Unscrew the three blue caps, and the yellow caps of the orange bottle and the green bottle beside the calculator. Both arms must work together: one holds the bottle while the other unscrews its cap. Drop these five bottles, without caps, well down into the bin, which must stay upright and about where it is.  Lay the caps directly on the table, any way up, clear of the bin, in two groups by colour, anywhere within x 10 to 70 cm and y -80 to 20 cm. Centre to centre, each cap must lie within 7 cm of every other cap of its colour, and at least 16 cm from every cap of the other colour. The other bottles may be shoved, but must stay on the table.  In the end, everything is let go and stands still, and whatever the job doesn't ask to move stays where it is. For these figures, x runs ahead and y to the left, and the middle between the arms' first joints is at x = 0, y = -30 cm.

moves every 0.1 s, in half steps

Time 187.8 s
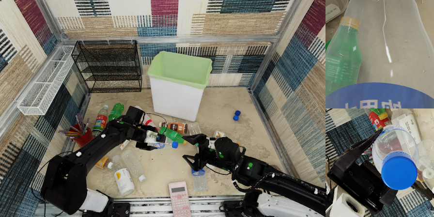C551 R520662335422535552504586449087 L492685352564576510471536411058

R503510505499506503500 L502470514530530479500
R502510504 L503474512524524482500
R504512503 L506478508516520483500
R504512503 L506482508513516485500
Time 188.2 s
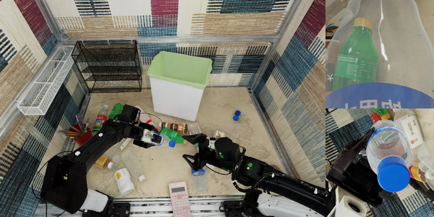C551 R520662335422534553503586449087 L490683355567573512465546418058

R504512503 L504484509511514486500
R503508501 L505480511511514486500
L504478513511514486500
L507476510509512487500
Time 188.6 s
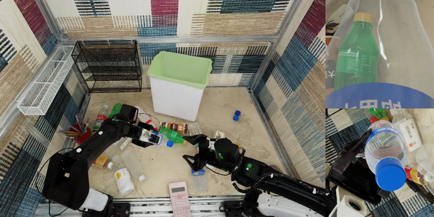C551 R521663336423535554502585448087 L488684357568572512463548420058

L512472506509510487500
L514470502507508486500
L514470502507508486500
L514470502505508487500
